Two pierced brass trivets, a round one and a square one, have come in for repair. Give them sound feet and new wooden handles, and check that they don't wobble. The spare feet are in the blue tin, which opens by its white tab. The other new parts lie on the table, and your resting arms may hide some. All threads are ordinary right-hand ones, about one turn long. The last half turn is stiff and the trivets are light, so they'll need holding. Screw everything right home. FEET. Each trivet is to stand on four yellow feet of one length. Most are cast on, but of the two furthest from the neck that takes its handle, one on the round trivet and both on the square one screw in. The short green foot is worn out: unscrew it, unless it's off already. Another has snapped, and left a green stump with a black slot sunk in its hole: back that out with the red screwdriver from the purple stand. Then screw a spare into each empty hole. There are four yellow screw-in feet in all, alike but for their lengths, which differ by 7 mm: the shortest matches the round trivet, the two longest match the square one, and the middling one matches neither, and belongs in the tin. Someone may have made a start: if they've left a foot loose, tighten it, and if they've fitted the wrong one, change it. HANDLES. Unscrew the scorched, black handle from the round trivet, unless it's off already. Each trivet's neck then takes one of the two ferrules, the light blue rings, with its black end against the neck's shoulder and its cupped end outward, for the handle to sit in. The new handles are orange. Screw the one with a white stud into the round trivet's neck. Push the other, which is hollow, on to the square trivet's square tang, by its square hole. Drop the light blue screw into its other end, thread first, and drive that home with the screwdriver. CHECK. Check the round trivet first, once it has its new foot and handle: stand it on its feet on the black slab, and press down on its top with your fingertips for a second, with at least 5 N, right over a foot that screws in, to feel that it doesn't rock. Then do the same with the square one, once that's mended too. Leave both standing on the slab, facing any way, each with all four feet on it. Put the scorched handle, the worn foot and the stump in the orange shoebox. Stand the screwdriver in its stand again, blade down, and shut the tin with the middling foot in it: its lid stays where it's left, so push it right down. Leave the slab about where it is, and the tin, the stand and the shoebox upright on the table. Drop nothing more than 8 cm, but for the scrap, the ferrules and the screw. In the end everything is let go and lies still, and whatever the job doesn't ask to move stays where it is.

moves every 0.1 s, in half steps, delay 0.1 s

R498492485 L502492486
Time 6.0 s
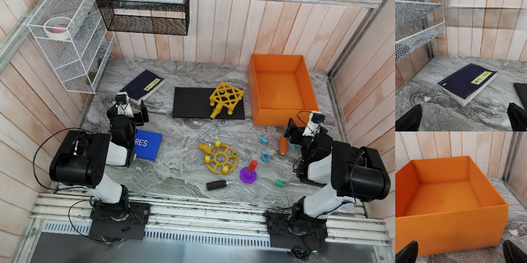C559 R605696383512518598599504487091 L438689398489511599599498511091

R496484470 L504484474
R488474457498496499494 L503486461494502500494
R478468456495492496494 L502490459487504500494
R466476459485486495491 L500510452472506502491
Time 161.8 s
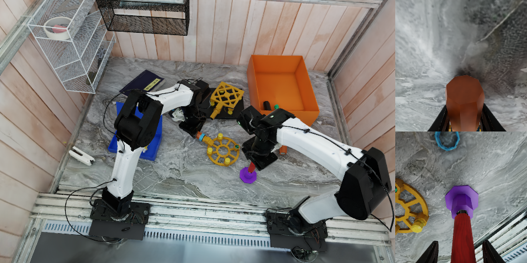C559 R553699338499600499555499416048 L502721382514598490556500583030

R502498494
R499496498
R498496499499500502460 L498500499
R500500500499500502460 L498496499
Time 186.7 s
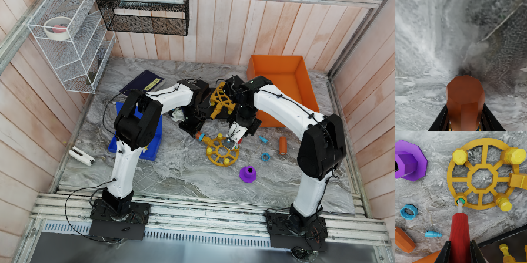C559 R543696365502600500418502557021 L502721382514599490556500583030

R501500504
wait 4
R499500502502514501490
R499498502502528501490
R499490502501526502490
R501482498499518502490
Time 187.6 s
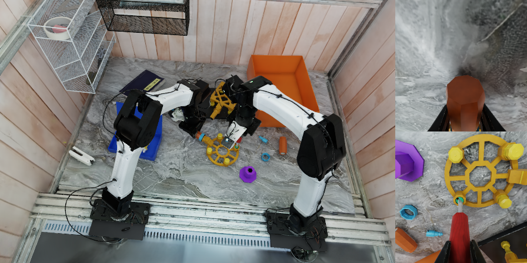C559 R543696365503600501422502563021 L502721382514599490556500583030

R499472496499510502490
R499464496
R498466493 L497500497
R496470493 L495500494
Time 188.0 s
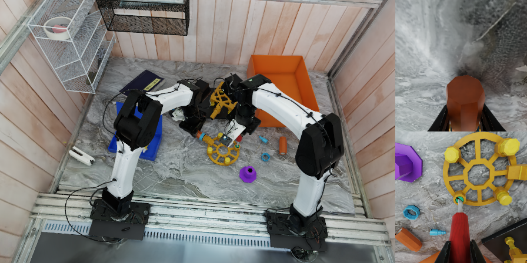C559 R543694368505600504425501566021 L503721382515598491556499583030

R495480480494500507490 L495500494
R495484474491500508490 L497500495
R493486473489500509490
R491486472489500509490
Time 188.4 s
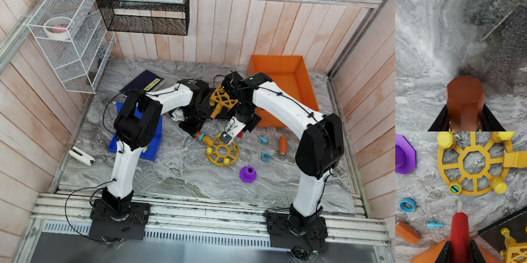C559 R544693369506600506425501566021 L502721382514599490557500582030

R493486473490500507490
R494486477491500508490
R495488482494500507490
R497488489
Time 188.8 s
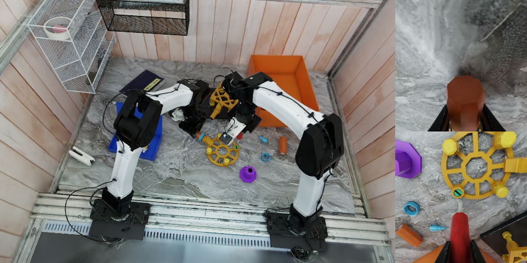C559 R543693366504600501425502566021 L502721382514599490557500582030

R497488495
R500490500
R499492502
R499496502
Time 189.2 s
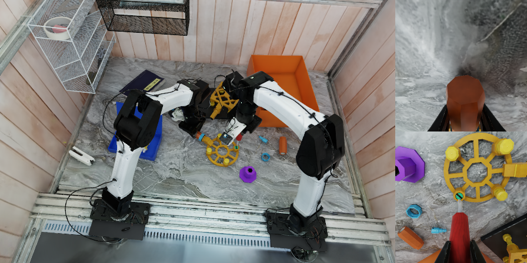C559 R543691366502600501425501566021 L502721382514599490557500582030

hold
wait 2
R502502501502546501490
R502504501501590502490
R502504499501628502490
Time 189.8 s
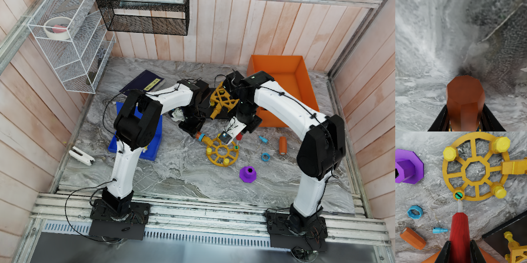C559 R543691366502600501436501577021 L502721381514599490557501582030

R502506499501646504490
R503506497501654504490
R503508497501660504490
R505508497500662506490
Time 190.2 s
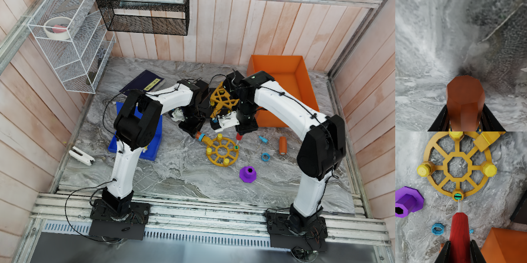C559 R543691366502600501501499600021 L502721381514599490556501583030

R505512497500664506490
R505512497500664506490
R500512500500666506490
R499510502500666506490
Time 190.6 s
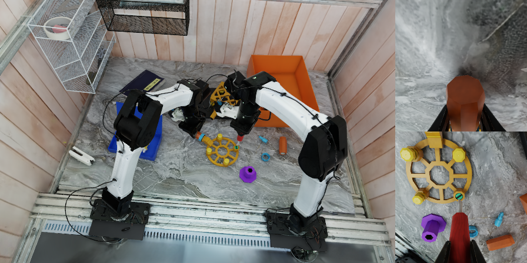C559 R543691365502600500571499571021 L502721381514599490556501583030

R499510504502666507490
R501510504502666507490
R501510504503666505490
R500510506503666505490
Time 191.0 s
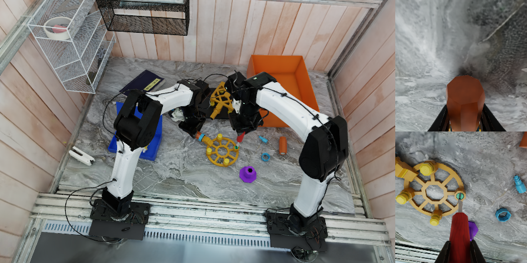C559 R543691364500600499600500500021 L502721381514599490556501583030

R500510506503666505490
R500510506503620503490
R502510507504574501490
R502510509504538501490
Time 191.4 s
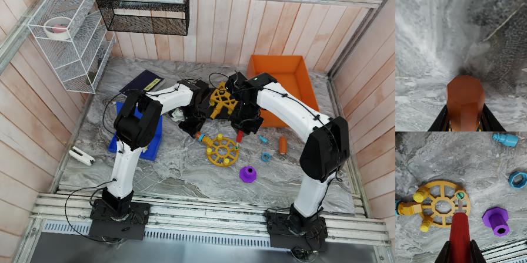C559 R543691364499600499580501441021 L502721381514599490556501583030

R502510507504520501490
R502510507502510499490
R502510507502506499490
R502508507
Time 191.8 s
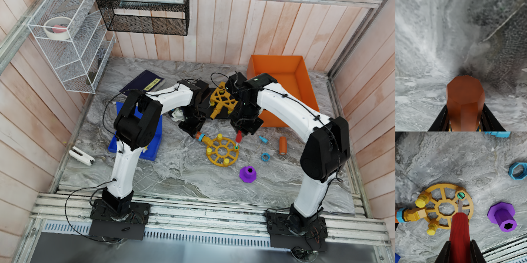C559 R543691365498600500575502434021 L502721381514599490556501583030

R505508506
R505504504
R503502503
hold
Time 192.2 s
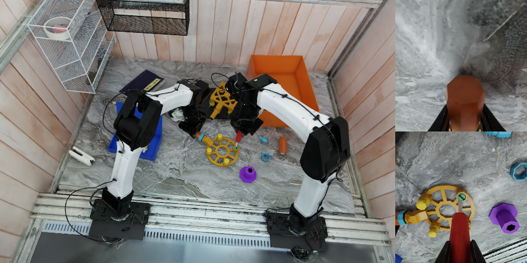C559 R543692365498600501575502433021 L502721381514599490556501583030

hold
hold
hold
hold
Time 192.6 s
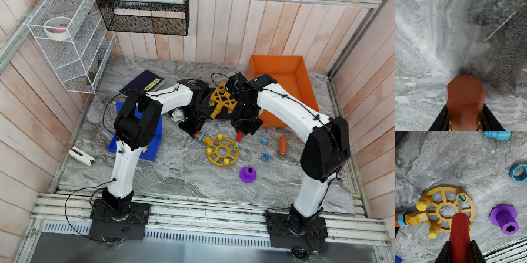C559 R543692365499600501575502433021 L502721381514599490556501583030

hold
R501500498
R501498498499500498490
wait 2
R501502498
R500506500
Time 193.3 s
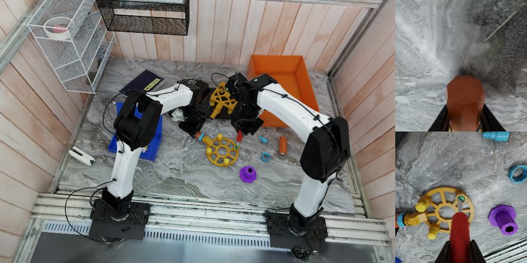C559 R544692365499600501575501433021 L502721381514599490556501583030

R500510500
R500512500
R500516500
R500520500
R500518500
R498514501
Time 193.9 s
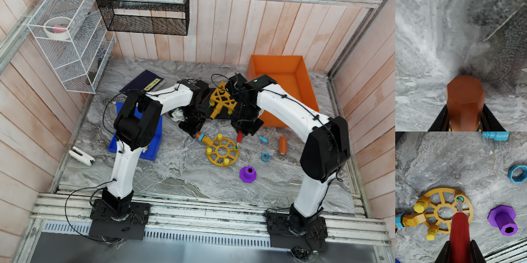C559 R544693365500600501575501433021 L502721381514599490556501583030

R498510501
R498510501
R500510500
R500510500
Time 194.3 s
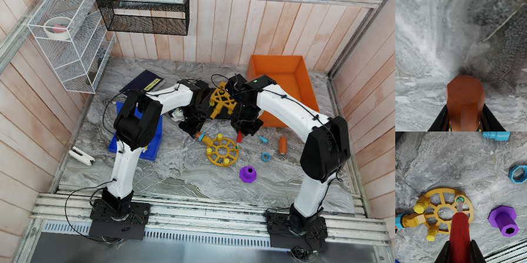C559 R544694365499600501575501433021 L502721381514599490556501583030

R500510500
R498506501
R499504502
hold
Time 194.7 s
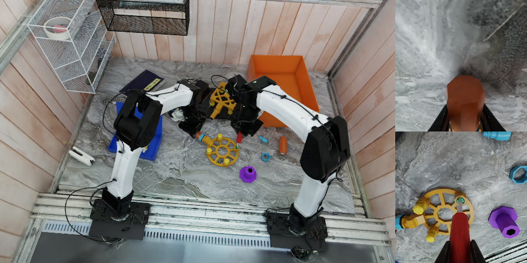C559 R543694365499600501575501433021 L502721381514599490556501583030

hold
R500504500
hold
R501504498
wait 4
R500500500498454499490
R498500499499406498490
R498500501499366498490
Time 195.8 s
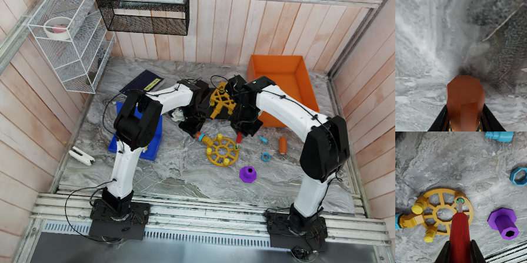C559 R543695365500600501583501445021 L502721381514599490556501583030

R498500501497344495490
R498500501497334495490
R498500501497328495490
R499498502497326495490
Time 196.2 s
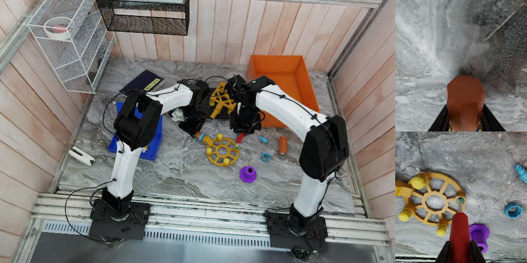C559 R543695365500600500599500515021 L502721381514599490556501583030

R499498502497324495490
R499498502497324495490
R498498501499322496490
R497498503499322496490
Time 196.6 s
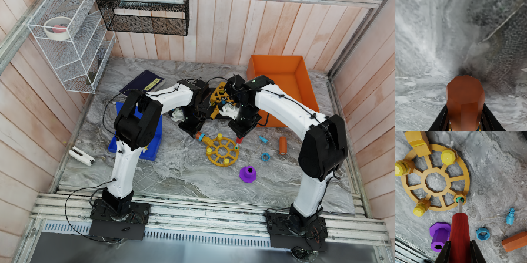C559 R543695365501600499557500582021 L502721381514599490556501583030

R497496503499322496490
R495496503499370496490
R495496503501418498490
R496496501501456498490
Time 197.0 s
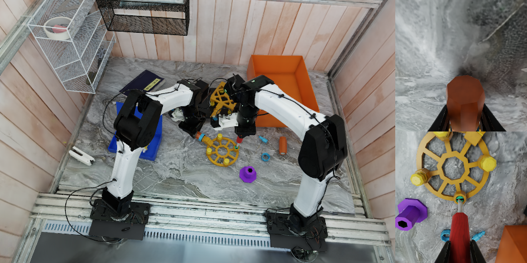C559 R543695365502600500494500600021 L502721381514599490556501583030

R496496501500474500490
R496496501500484500490
R494496500499490502490
R494496500499494502490
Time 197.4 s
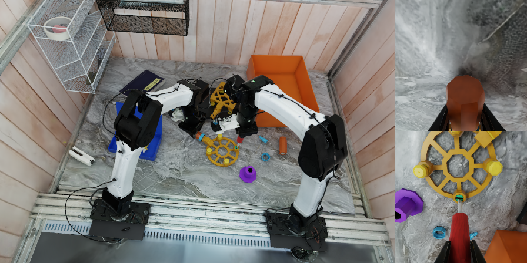C559 R544695365503600500484500599021 L502721381514599490556501583030

R494496498
R494496498
R494496498
R496498499
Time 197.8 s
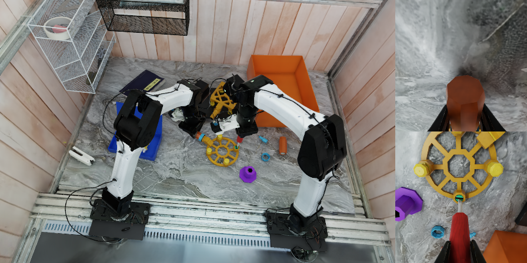C559 R544695365503600501482500598021 L502721381514599490556501583030

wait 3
R498488499
R498480499
R499482496499546502490
R501490490497592503490
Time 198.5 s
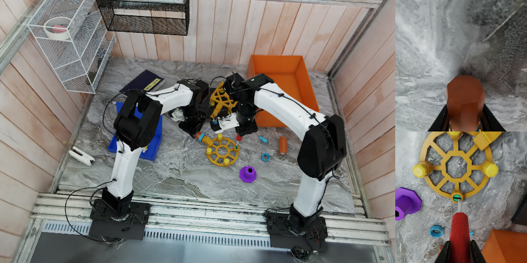C559 R543692366502600502486498599021 L502721381514599490556501583030

R502500486496630505490
R502500486496650505490
R501500488498660508490
R502500486498666508490
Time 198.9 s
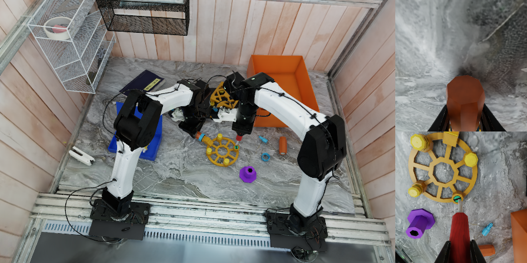C559 R543692366502600501547498588021 L502721381514599490556501583030

R502500486498668508490
R503498488498670506490
R502496492500670506490
R504494493500670506490
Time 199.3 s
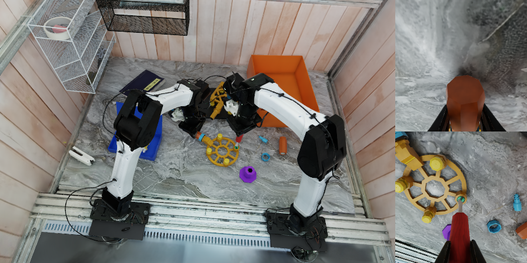C559 R542693365501600499596499528021 L502721381514599490556501583030

R504494493501670504490
R504494493503670505490
R506494495503626503490
R506492495503580503490
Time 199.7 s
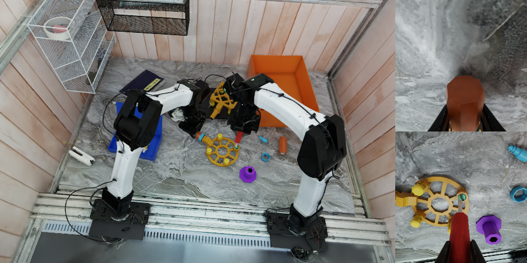C559 R542694364500600498589499454021 L502721381514599490556501583030

R504490499505542504490
R504488499506522502490
R504490499506512502490
R504490499506508502490
